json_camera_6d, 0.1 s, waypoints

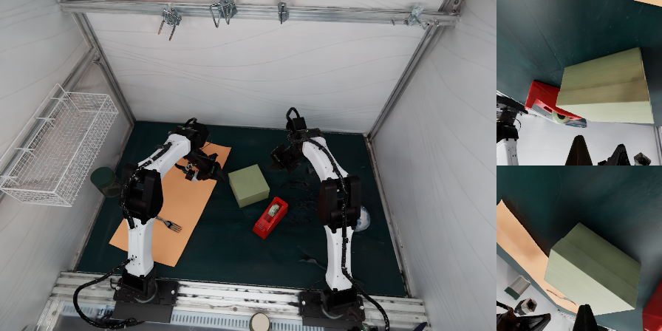R 92 6 1025, -55 39 74, 61 79 4, 0. L -99 53 993, 58 61 54, 17 -74 65, 0. Camera 977, 0 -57 -82
{"right": {"position": [0.092, 0.006, 1.025], "rotation": [0.568, -0.479, 0.669, 0.615, 0.788, 0.043], "gripper": 0.000}, "left": {"position": [-0.099, 0.053, 0.993], "rotation": [-0.796, 0.284, 0.535, 0.171, -0.742, 0.648], "gripper": 0.000}}

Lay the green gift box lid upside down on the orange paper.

{"right": {"position": [0.092, 0.006, 1.025], "rotation": [0.564, -0.492, 0.663, 0.623, 0.781, 0.049], "gripper": 0.000}, "left": {"position": [-0.099, 0.057, 0.989], "rotation": [-0.796, 0.302, 0.524, 0.171, -0.719, 0.674], "gripper": 0.000}}
